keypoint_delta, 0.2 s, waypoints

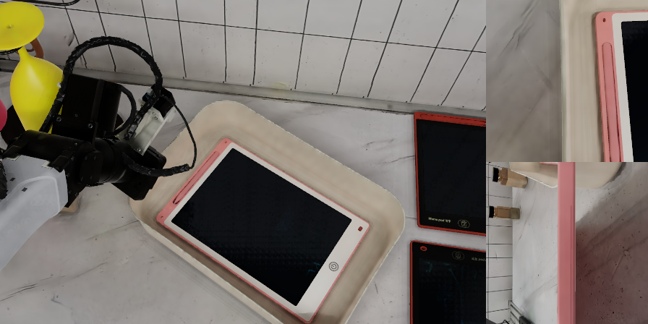R 179 636 -8, -67 46 58, 50 86 -10, 5. L -130 690 400, 35 82 45, 80 -1 -60, 3. Camera 766, 1 86 51, 100 -1 0

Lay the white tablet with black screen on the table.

R500498501499499499492491501 L500500500497500503505500497
